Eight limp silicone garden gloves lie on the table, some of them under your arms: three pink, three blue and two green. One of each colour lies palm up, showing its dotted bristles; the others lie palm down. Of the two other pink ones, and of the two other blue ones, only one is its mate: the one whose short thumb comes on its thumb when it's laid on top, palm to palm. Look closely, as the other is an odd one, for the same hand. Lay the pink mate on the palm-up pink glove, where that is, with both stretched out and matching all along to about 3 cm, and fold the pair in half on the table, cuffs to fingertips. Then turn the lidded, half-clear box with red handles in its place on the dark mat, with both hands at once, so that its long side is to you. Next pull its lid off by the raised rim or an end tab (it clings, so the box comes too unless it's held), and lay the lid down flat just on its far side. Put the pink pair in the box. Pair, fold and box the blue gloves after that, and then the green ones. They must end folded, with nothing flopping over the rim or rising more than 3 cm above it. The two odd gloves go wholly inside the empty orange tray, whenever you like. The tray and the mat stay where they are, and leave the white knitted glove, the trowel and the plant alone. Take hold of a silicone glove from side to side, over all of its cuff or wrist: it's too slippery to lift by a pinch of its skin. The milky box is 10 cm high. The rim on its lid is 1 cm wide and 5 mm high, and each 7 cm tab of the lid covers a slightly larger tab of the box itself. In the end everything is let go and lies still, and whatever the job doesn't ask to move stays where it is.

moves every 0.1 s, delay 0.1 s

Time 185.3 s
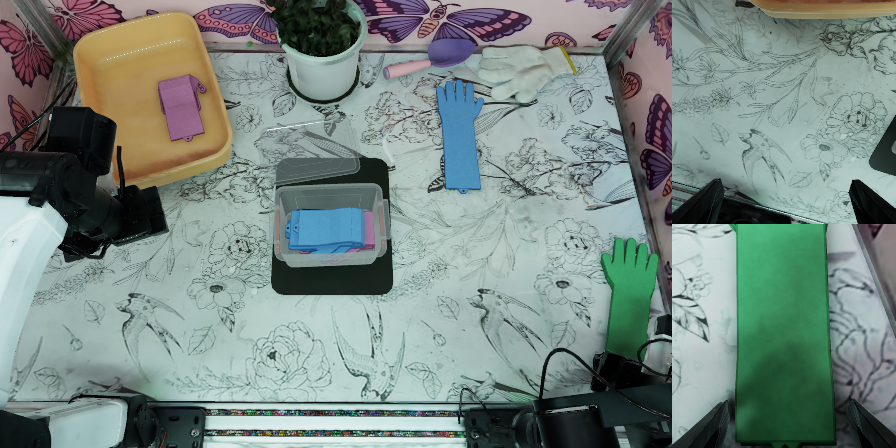C568 R619715272514587547595501469085 L423675315495599516594500534092

R498503497498501501465
R498503497498501501481
R497503497498501501485
R497503497498500501485
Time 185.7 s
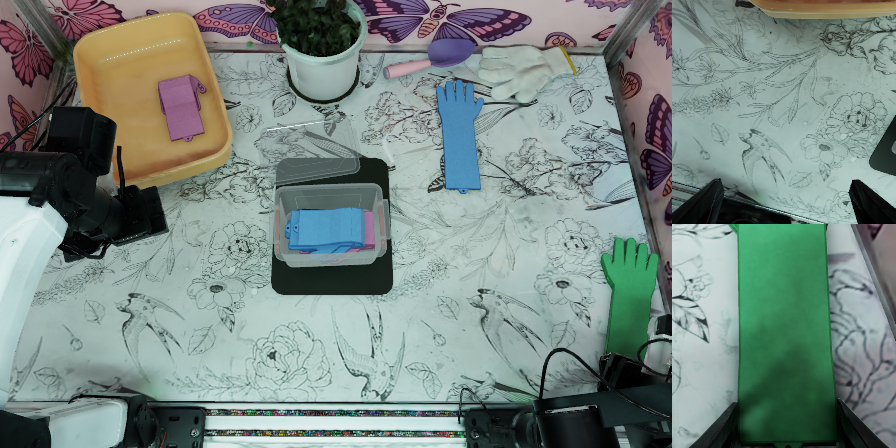C568 R619715272514587547595501469066 L423675315495599516594500534092

R497503497498500501485
R496497495496500502490
R496491493493500503490
R496479491489501504490
R498468491486501504490
R503459498486501504490
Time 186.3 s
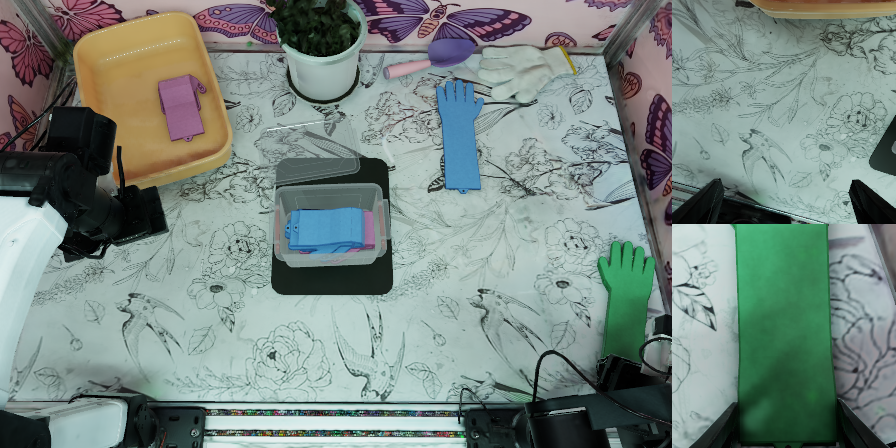C568 R617713270511590541595502470066 L423675315495599516594500534092

R503458502486502505490
R503463508486503506490
R503467512487504506490
R506472518488505505490
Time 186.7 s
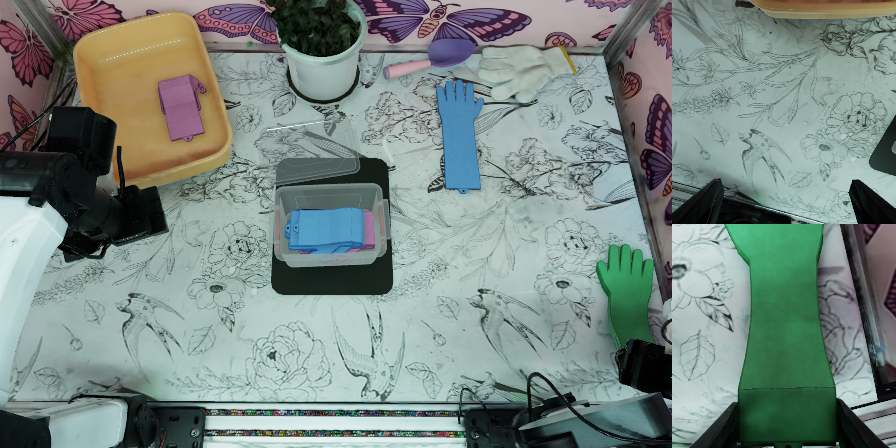C568 R619700274506596528596502473066 L423675315495599516594500534092

R509474522489506504490
R512478526489506503490
R514481529490506502490
R515485531490506502490
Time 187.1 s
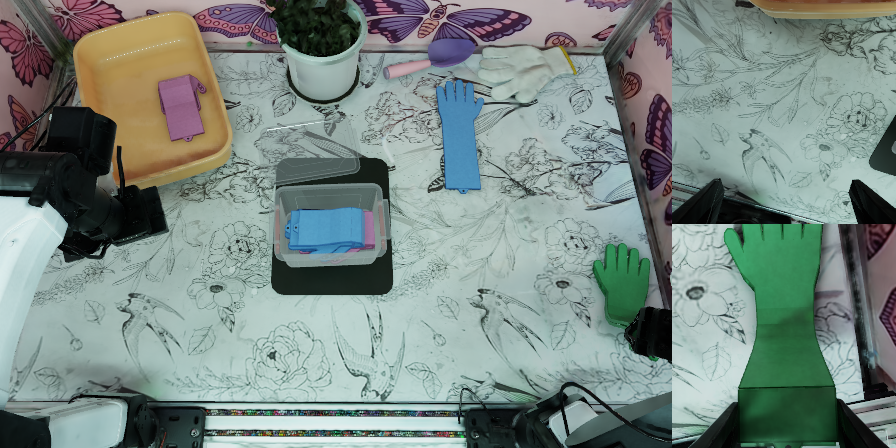C568 R621694281501598518596503473066 L423675315495599516594500534092

R516488533491506501490
R517493534491506500490
R517497534491505500490
R516502533492505500490
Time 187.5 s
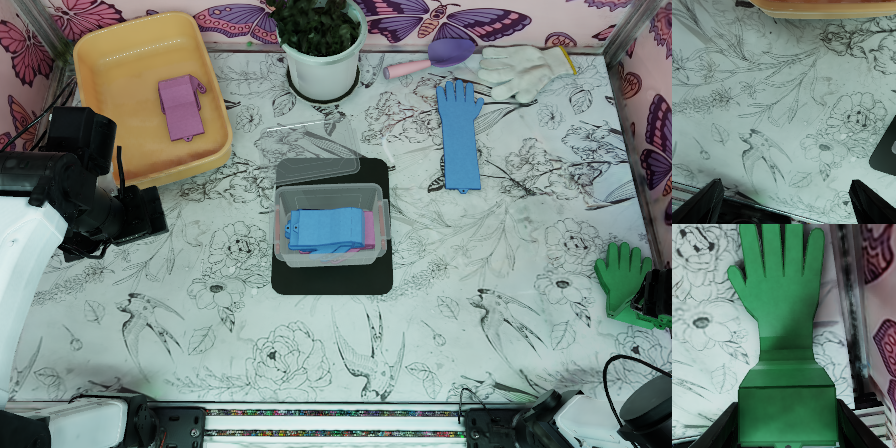C568 R624693292498600507596504472066 L423675315495599516594500534092

R515505531493504500490
R512503522495504499490
R511503518497504498490
R510503516499503497490
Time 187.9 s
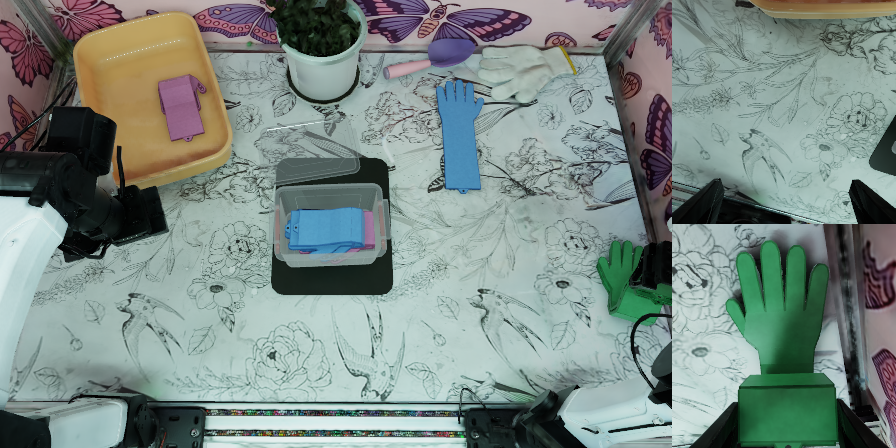C568 R627697301495600499595504470066 L423675315495599516594500534092

R510504516500502497490
R510504517501501497490
R510503517501501497490
R510501516502501496490
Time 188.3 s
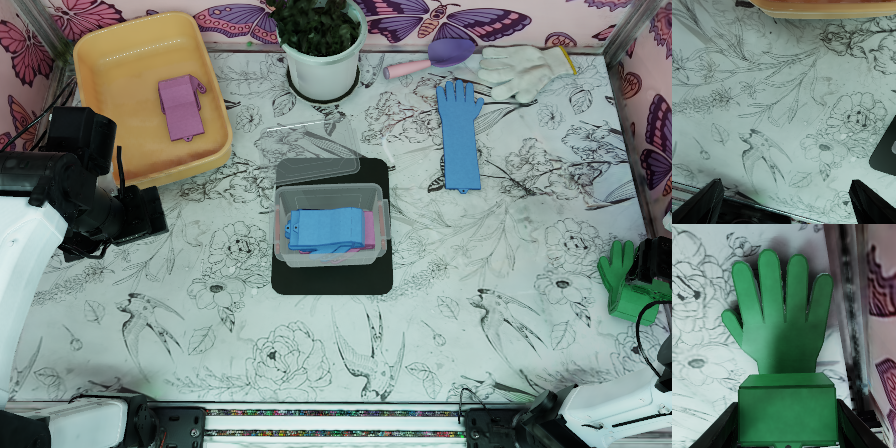C568 R628700303494600496595504469066 L423675315495599516594500534092

R510501516502501496490
R510501515503501496490
R510503515502501497490
R510501514502501497490
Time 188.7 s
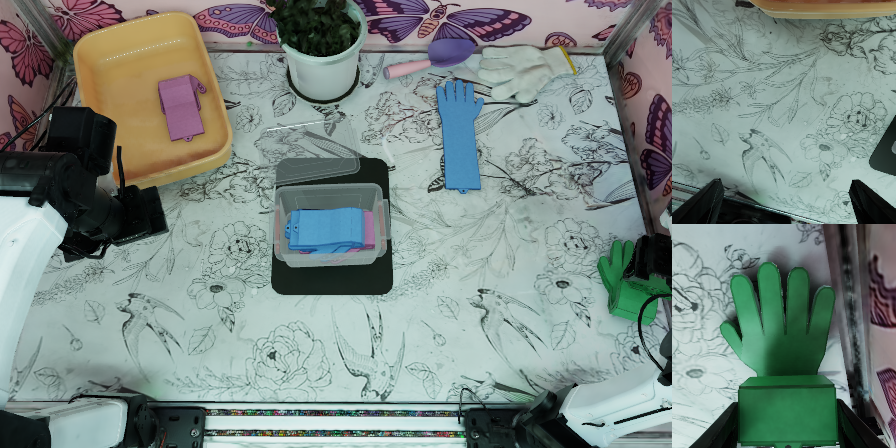C568 R629702305495600496595504469066 L423675315495599516594500534092

R509499512502501497490
R508496511503501496490
R508494510503501496514
R508495510503501496510
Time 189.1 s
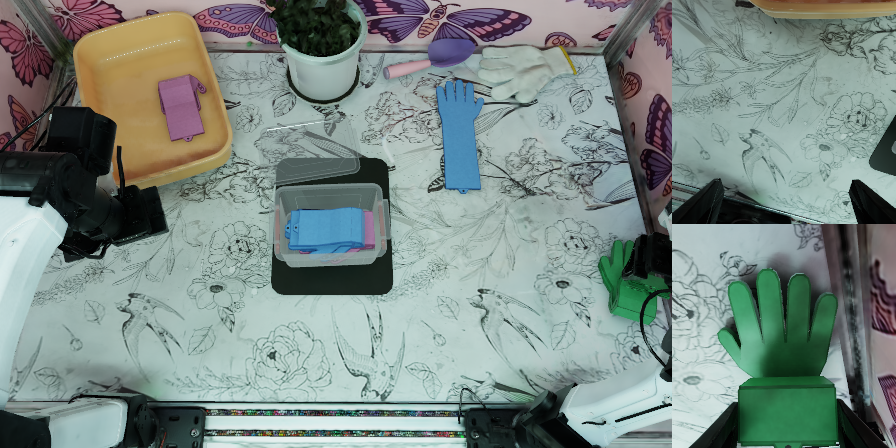C568 R629703305495600496595504468067 L423675315495599516594500534092

R507494509502501497507
R506495508502500497500
R504497505
hold
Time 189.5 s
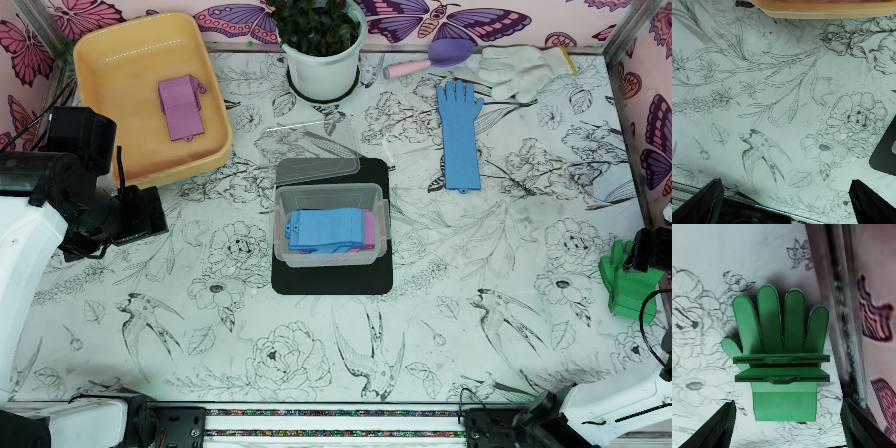C568 R631702308498600499595502468076 L423675315495599516594500534092

hold
hold
hold
hold
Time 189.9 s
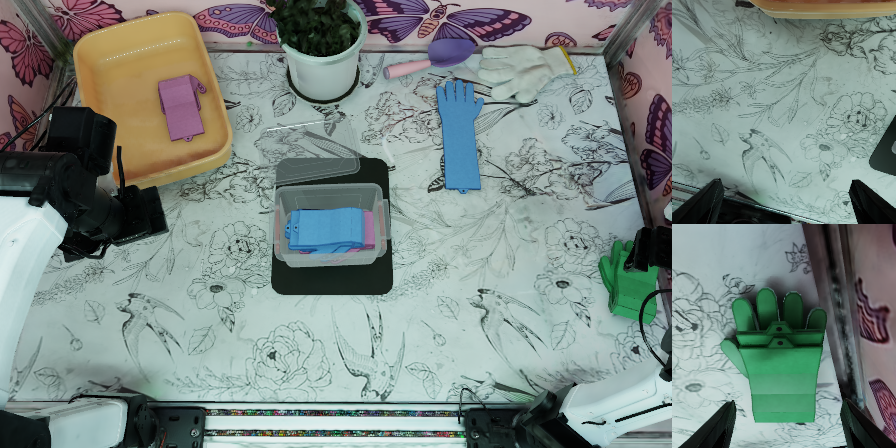C568 R631702308498600498595502468076 L423675315495599516594500534092

hold
hold
hold
hold
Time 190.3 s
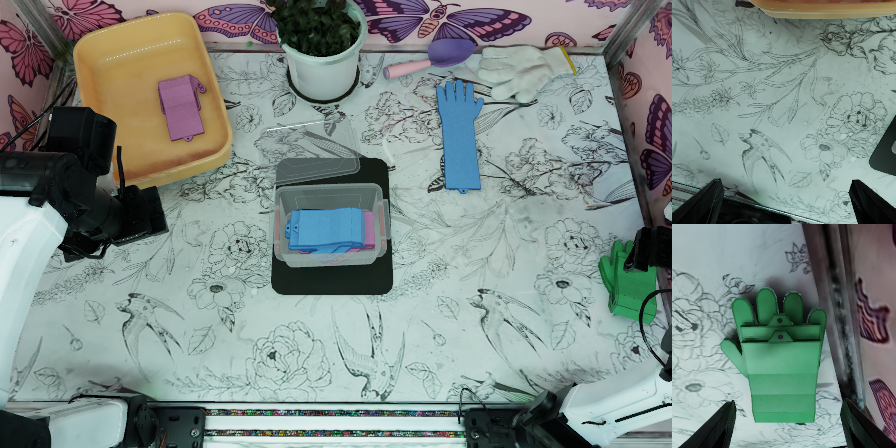C568 R631702308498600498595502468076 L423675315495599516594500534092

R499498497
R498496495
R494493487
R492491480501500500500
R491490479
R494487481502500499510
R496488483502500499510
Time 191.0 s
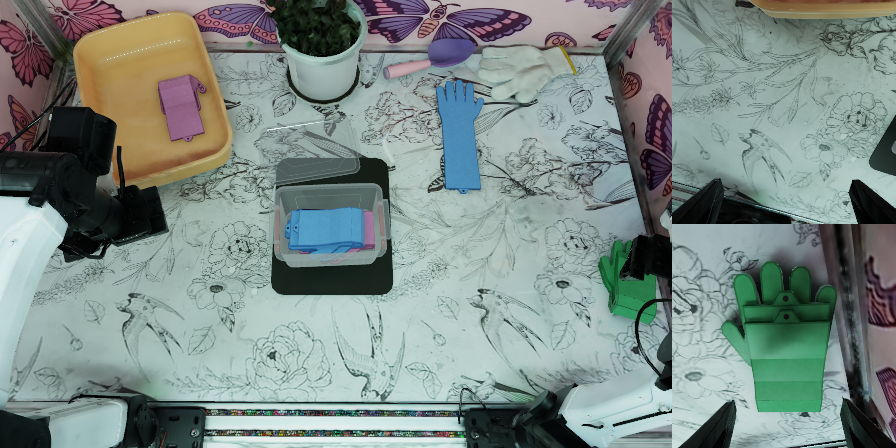C568 R628701304497600498595502468078 L423675315495599516594500534092

R495492482502500500506
R494493484
R495493486
R496493490
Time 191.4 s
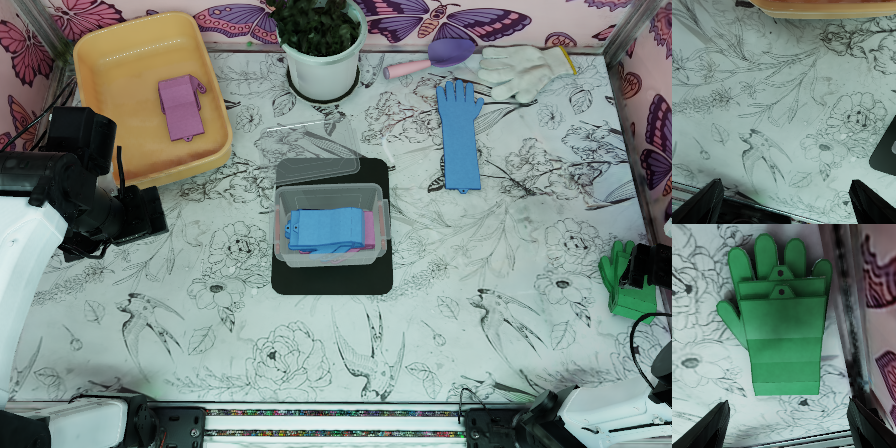C568 R627700300498600498594502467085 L423675315495599516594500534092

R496493490
R495493489
R495494488
R495494490
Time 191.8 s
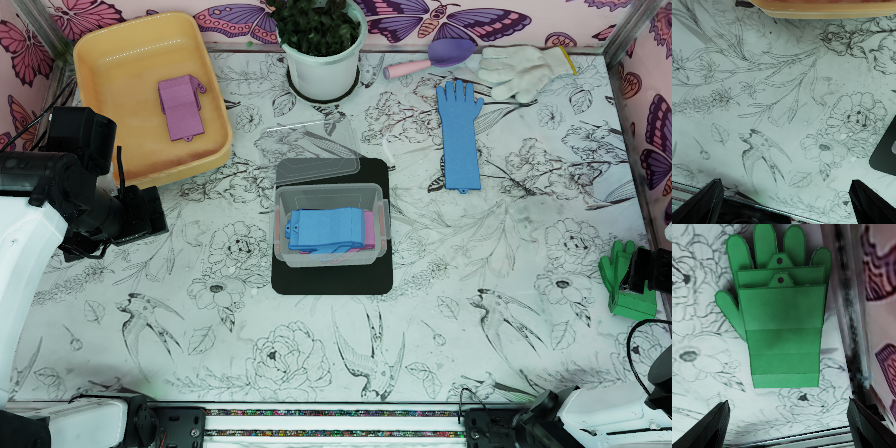C568 R627699298498600499594501467085 L423675315495599516594500534092

R496494493
R497495496
R497495496
R497495496
R497495496
R497496496
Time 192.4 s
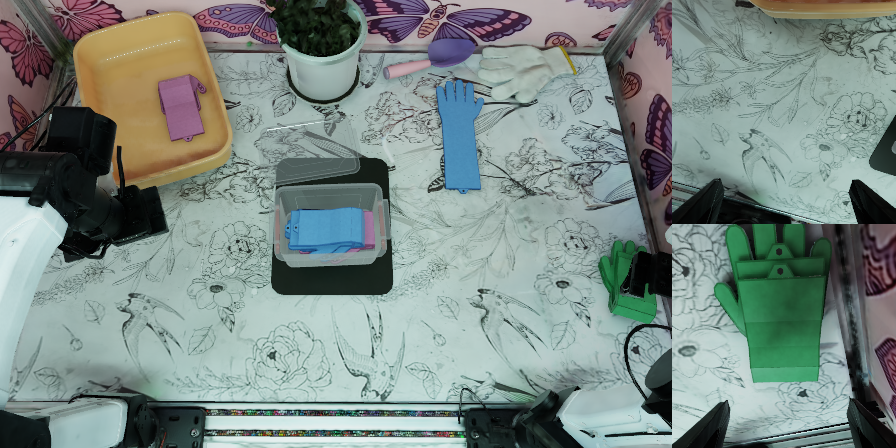C568 R627699296498600499595501467085 L423675315495599516594500534092

R497498497
R498500499
hold
hold
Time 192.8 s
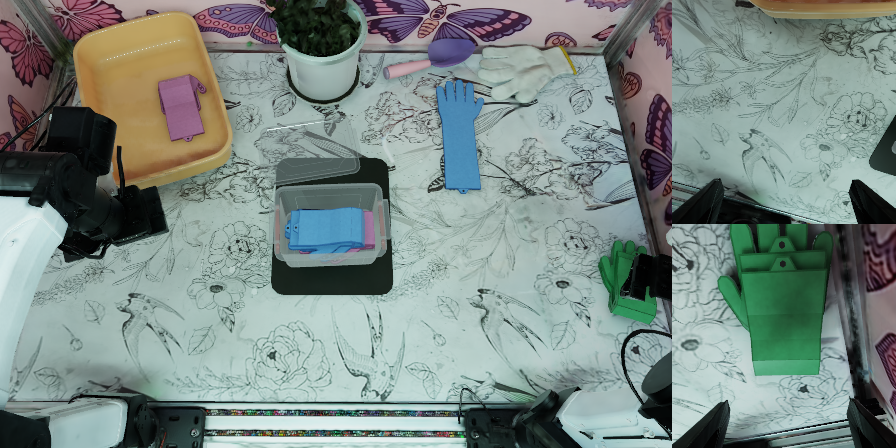C568 R626698296498600500595502468085 L423675315495599516594500534092

hold
hold
R500509500501500499500
R500517500
R500527501
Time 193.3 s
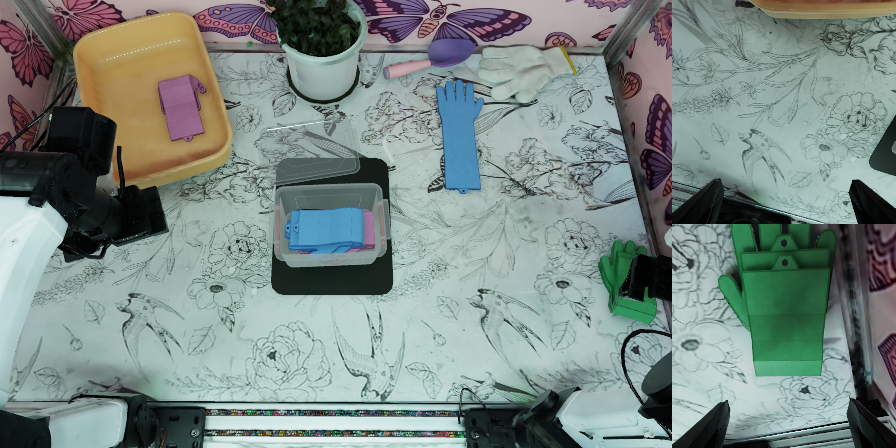C568 R625700294497600499595503468085 L423675315495599516594500534092

R504528505
R506525507502500498500
R507524508
R506522507
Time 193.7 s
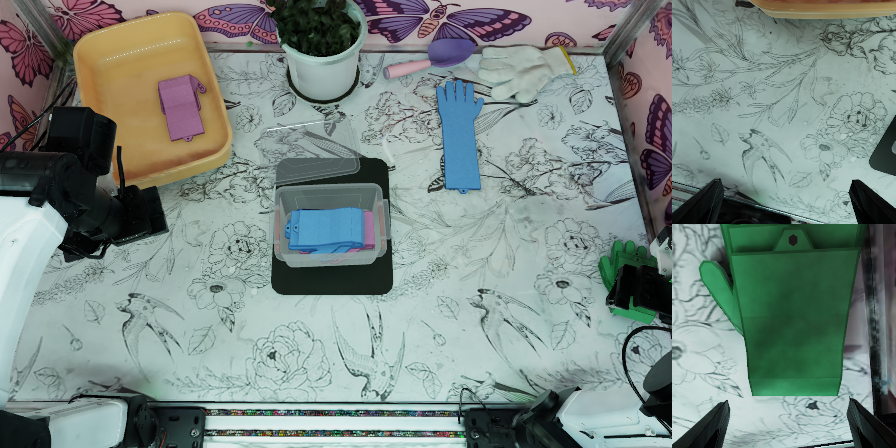C568 R624707294497600499595503468085 L423675315495599516594500534092

R505520506
R504517505
R504515505
R504514504
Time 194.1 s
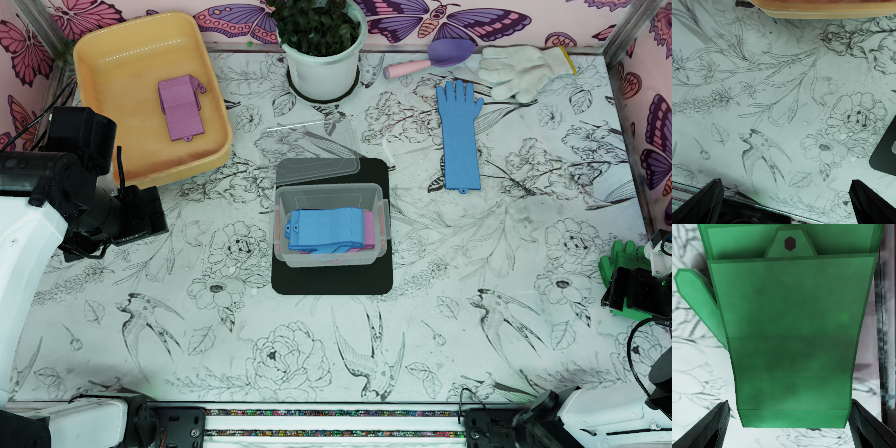C568 R624711294497600500595503468085 L423675315495599516594500534092

R503514504
R502515503
R502514503
R502511502
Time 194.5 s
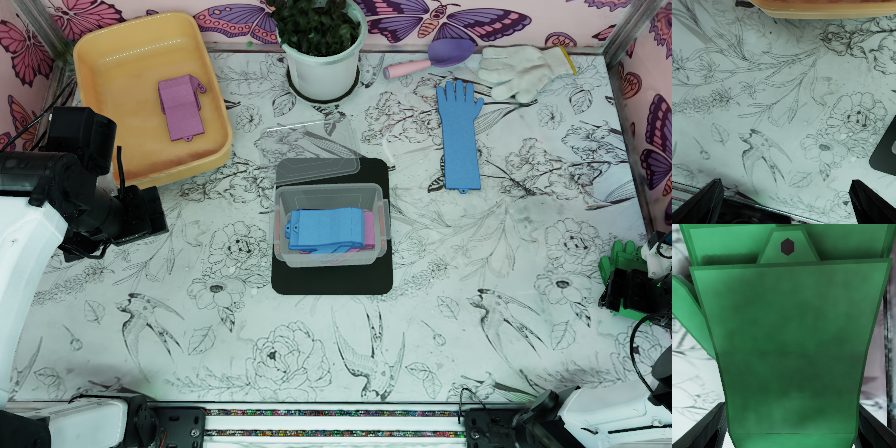C568 R625714295498600501595502468085 L423675315495599516594500534092

R502507503
R502506502
R501506502
R501506502
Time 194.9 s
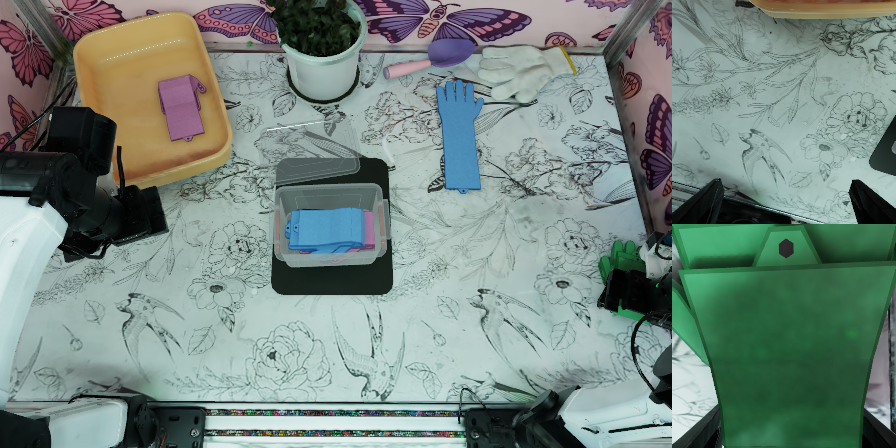C568 R625715295498600501595502468085 L423675315495599516594500534092

R501505501
R501505501
R501505501
R501505501
R501505501
R501505501
R501505501
R501505501
R501504501
R501503501
R501503501500499500465
R501503501500499500465
R499503501500500500481
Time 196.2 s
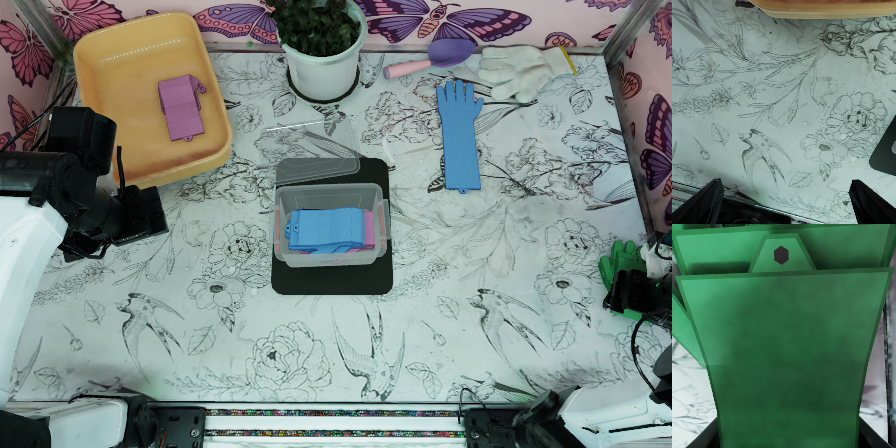C568 R626715295499600501595501468067 L423675315495599516594500534092

R498502500499500501487
R498502500499500501487
R498502500499500501487
R499497500
R500491501
R501476503
R501461505
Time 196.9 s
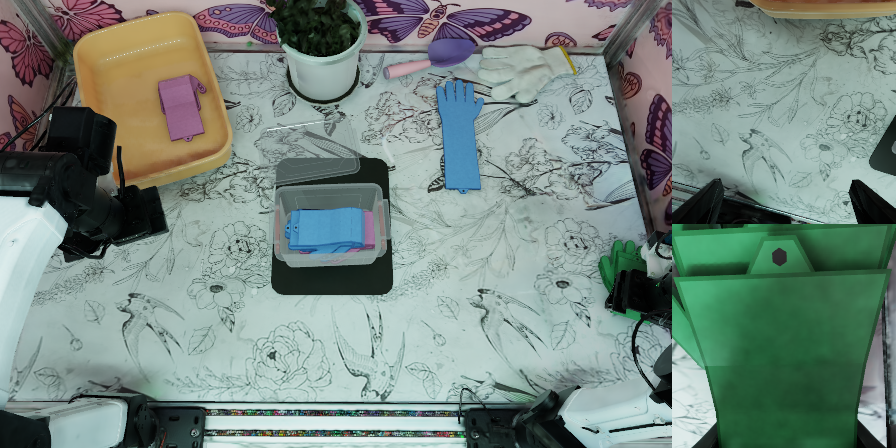C568 R626715295498600501595502468064 L423675315495599516594500534092

R501444509501499499490
R498433511
R485433511503494499490
R474438509503491499490
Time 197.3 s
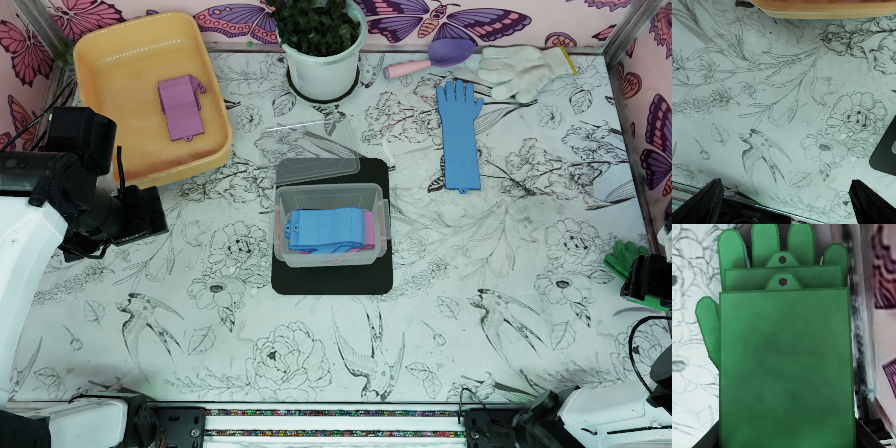C568 R627699300499600502596501471064 L423675315495599516594500534092

R461453505503487500490
R456462505503484500490
R463471504504486500490
R464474506505485499490
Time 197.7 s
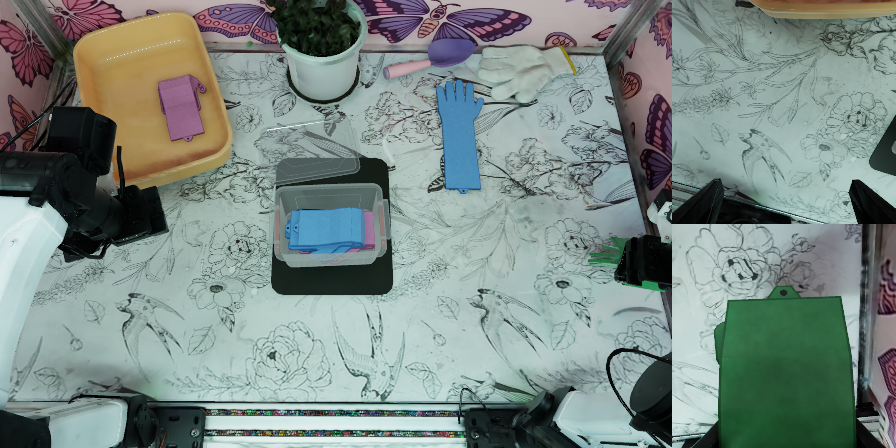C568 R615689303498600504599503486064 L423675315495599516594500534092

R464475506505484499490
R465477507505484499490
R463476507506484499490
R462476507507484499490
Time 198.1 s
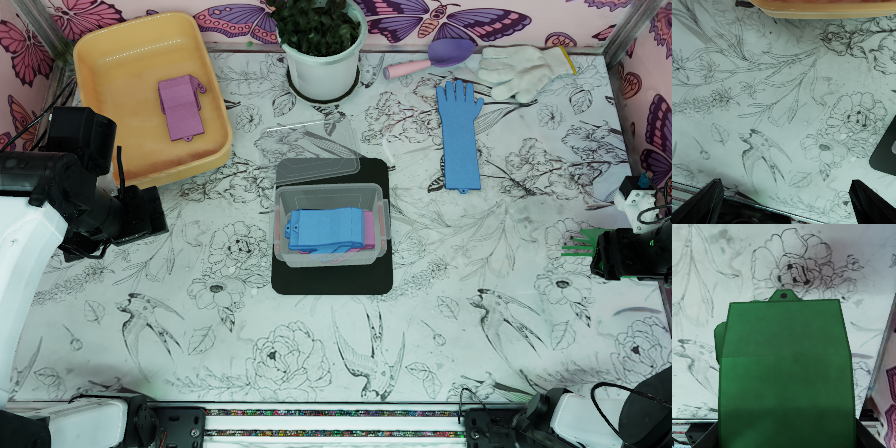C568 R604684306497600506600503502064 L423675315495599516594500534092

R465476507507485499490
R464475508508484500490
R464474509508484500490
R467474509508485500490
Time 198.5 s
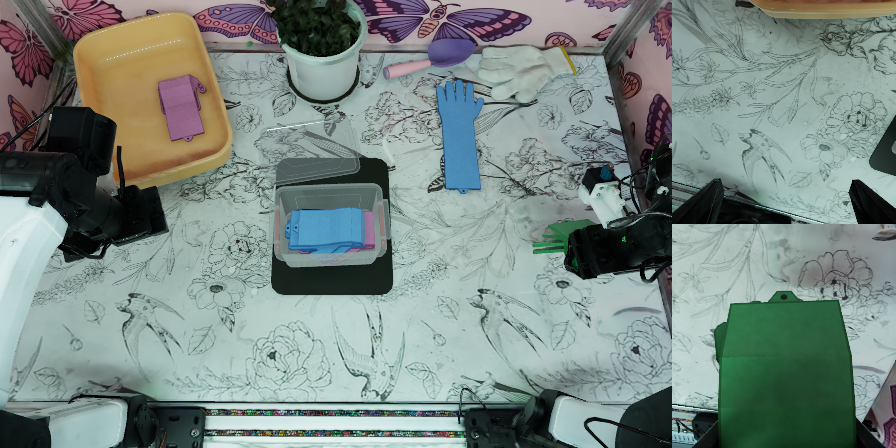C568 R592681308494600508598504520064 L423675315495599516594500534092

R465471511509484500490
R464470511509484501490
R466472510509485501490
R464472509509484502490
